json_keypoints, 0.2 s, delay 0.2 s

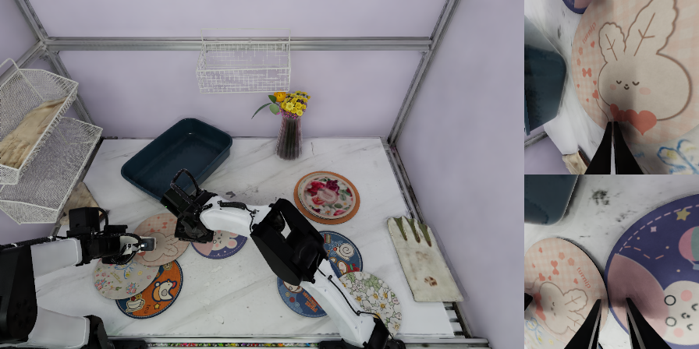R 314 135 21, 27 27 -93, 0 -96 -28, 29. L 293 304 20, 53 -25 -81, -84 0 -54, 0. Camera -129 -74 824, 64 1 -76, 0 -100 0
{"right": {"points": [282.5, 103.2, 132.0, 314.4, 159.0, 27.7, 314.5, 111.9, 14.1]}, "left": {"points": [230.0, 333.9, 117.4, 284.7, 304.0, 14.4, 301.5, 304.1, 25.2]}}

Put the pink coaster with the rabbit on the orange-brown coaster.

{"right": {"points": [280.5, 121.8, 134.7, 310.6, 177.9, 30.1, 310.7, 130.2, 16.3]}, "left": {"points": [228.6, 333.9, 114.1, 279.6, 305.1, 8.9, 296.8, 305.4, 19.1]}}
